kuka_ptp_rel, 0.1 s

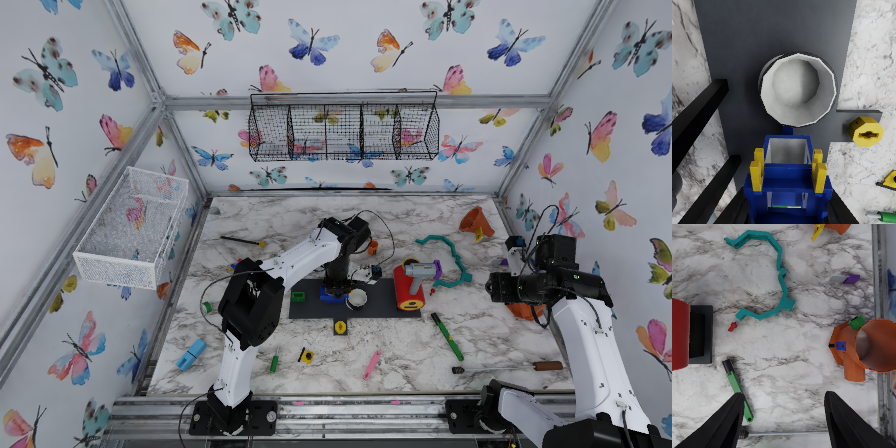R joints -14 61 60 -61 -6 -12, 246 -347 191, 47 0 -88, -1 -100 -1, 65. L joints -40 118 99 -71 1 50, 301 54 90, -1 -1 -100, -100 -1 1, 47. Camera -114 60 881, 63 0 -77, -1 -100 0

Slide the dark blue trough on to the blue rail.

R: GRIP(64.3)
L: PTP_REL {A1 -0.12, A2 0.20, A3 0.31, A4 -0.12, A5 0.01, A6 -0.13}
L: GRIP(42.5)
